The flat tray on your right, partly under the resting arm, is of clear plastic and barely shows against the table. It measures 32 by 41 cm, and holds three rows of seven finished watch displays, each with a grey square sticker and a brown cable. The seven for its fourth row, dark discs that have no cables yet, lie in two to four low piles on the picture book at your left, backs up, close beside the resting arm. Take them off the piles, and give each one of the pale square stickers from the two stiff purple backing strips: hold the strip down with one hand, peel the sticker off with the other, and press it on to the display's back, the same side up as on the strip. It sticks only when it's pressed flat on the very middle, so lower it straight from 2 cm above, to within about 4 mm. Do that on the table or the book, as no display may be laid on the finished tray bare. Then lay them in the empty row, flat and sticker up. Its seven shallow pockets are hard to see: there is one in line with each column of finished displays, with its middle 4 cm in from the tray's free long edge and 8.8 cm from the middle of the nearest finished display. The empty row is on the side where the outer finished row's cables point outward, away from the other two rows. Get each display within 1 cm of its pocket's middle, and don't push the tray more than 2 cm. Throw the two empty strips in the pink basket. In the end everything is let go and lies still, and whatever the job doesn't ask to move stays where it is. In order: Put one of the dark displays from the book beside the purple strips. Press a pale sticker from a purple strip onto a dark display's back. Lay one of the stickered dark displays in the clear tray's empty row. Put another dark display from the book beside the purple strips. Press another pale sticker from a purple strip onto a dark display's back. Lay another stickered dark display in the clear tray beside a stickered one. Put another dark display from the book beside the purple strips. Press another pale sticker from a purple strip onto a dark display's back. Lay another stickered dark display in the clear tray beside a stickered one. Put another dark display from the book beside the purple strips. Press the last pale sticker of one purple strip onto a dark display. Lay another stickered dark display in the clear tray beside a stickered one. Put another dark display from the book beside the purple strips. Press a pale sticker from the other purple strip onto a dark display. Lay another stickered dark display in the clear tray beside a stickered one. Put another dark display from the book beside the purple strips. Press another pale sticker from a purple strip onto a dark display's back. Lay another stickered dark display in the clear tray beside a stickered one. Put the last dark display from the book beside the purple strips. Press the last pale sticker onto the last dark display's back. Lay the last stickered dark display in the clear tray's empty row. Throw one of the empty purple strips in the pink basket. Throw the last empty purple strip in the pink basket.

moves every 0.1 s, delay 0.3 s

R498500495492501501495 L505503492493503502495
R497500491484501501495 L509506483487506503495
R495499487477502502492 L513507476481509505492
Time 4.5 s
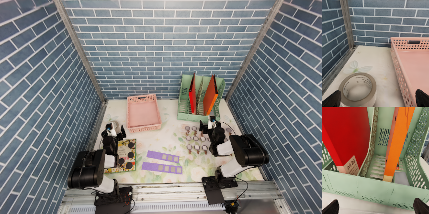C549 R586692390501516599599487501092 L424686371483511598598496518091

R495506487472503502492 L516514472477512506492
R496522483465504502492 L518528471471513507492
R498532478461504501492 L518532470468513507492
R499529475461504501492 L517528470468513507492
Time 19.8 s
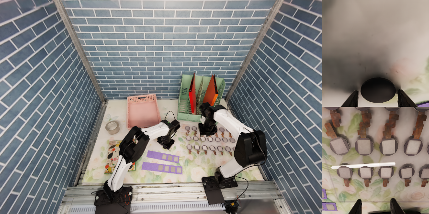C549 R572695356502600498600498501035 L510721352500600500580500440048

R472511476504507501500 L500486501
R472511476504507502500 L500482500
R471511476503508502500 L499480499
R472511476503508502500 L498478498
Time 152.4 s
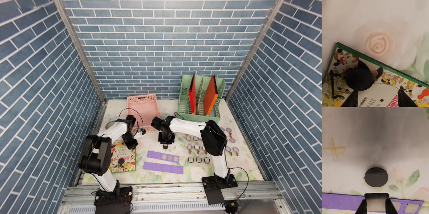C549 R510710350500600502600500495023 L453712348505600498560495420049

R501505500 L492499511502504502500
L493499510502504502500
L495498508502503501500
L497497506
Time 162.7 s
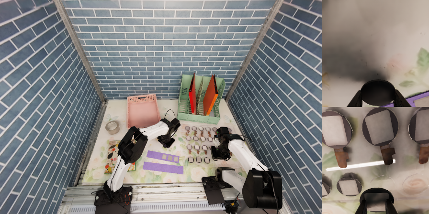C549 R591713327502600501600499494023 L511717352502600501579499439038

R503510504502497500500 L498511497498499502500
R502508504 L498507498
R501508504 L500502500
R500508504
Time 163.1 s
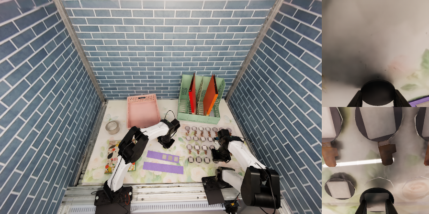C549 R592717325501600499600499498023 L511720352501600500579500439038

R500507503
R500504503
R500502504
R500501503
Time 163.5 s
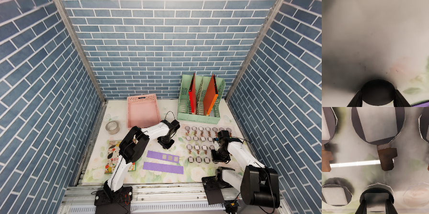C549 R592719325501600500600499499023 L510721352500600499580500440038

R500501502
hold
hold
hold
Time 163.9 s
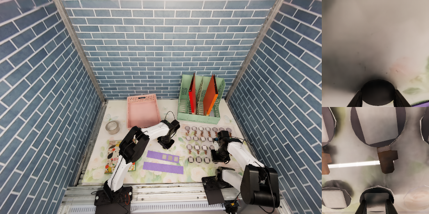C549 R592720325502600501600498499023 L510721352500600499580500440038

hold
hold
hold
R500500500500501500514 L501500500500500500514
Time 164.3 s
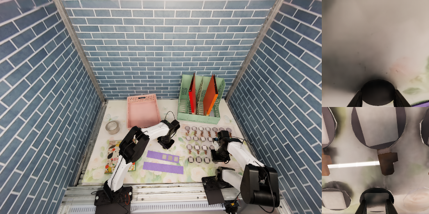C549 R593720326502600501600498499023 L510721352500600499580500440038

R500500500500501500513 L501500500500500500510
R500500500500501500508 L501499500500500500505
hold
hold
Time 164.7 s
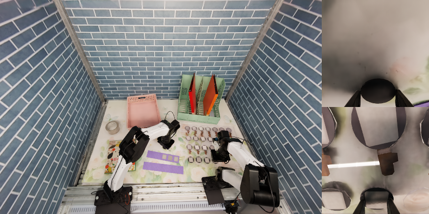C549 R593720326502600501600498500031 L510721352500600499580500440046

hold
hold
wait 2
R498488500 L500494500
R497476500 L500488500
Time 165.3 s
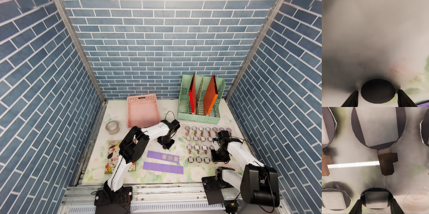C549 R593720326502600501600498499035 L511721352500600500580500440048

R482474501500501501500 L499485499
R468477503 L497484497
R460486499499502501500 L495484495
R458491498499507501500 L490484488499498497500
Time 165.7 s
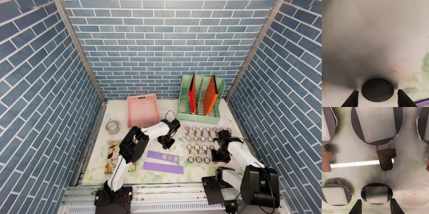C549 R592717326502600501600498498035 L511719353501600500580499440048

R457492501499510501500 L485483482499495493500
R456493504500510501500 L481483477499494489500
R455493507502511502500 L481483476499492486495
R453493509503511503500 L482486479499491484495
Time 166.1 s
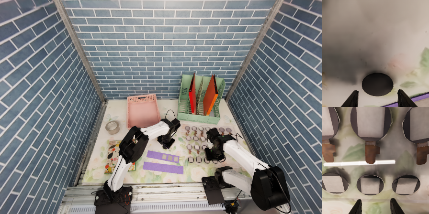C549 R580714326501600501600498503035 L510718351500600498580499440048

R452493510504510503500 L482491479499490483492
R450493511504510503500 L485496481499491484492
R449494510504509504500 L489500484500492484492
R450494509504508504500 L492502487501493485492
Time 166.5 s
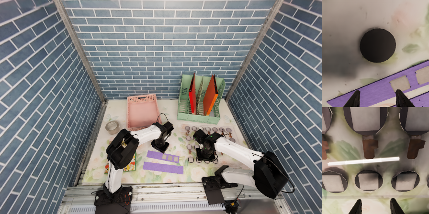C549 R567714325502600498600498499035 L502716341509599494584489446043

R449494509504507504500 L497503493501495488492
R448494508503507503500 L502502499502497491492
R449494507503506503500 L505502504503499493492
R454499507503506503500 L503502503503499495492
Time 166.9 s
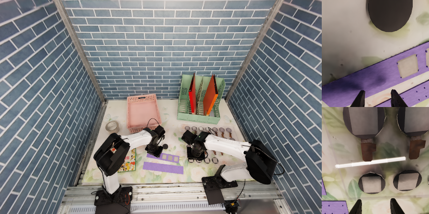C549 R552714326502600500600498494035 L496718334520598492586479454031

R461503505503505503500 L500503501502499497492
R468505505502504502500 L499503500501499498492
R472504504502503502500 L498503499500499498492
R476502505503502503500 L497503498500500498493
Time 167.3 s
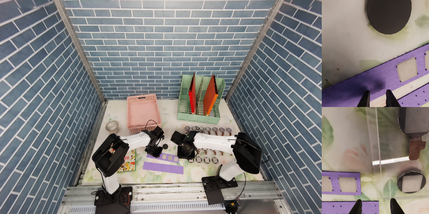C549 R538714328501600500599500489035 L497719334525597494586475455019

R480502504503501503500 L496504497499500499495
R483503503502501502500 L496505497499500499495
R484504503 L496505497499500499495
R485503503 L496506497
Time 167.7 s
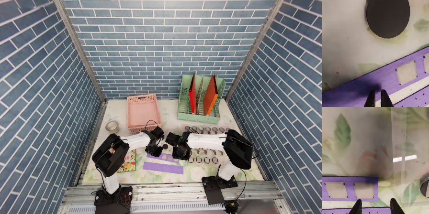C549 R532717328500600501599500486035 L497720335526596496585475455007

R486502503502499502500 L496507497
R488499503503499502500 L494508496
R489498502502499502500 L492508495
R491497502502499502500 L492507495
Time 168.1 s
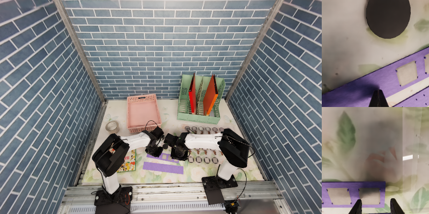C549 R530720328500600500599500484035 L498720335527596496585474454000

R492497502 L492505496
R493497502 L493505496
R493497501 L492505496
R494497501 L492505496
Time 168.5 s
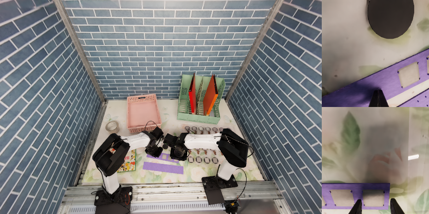C549 R529720329499600501599501483035 L497721335528596495585473455000

R496498501 L492505496
R499499501 L493505496
L493505495
L493505495
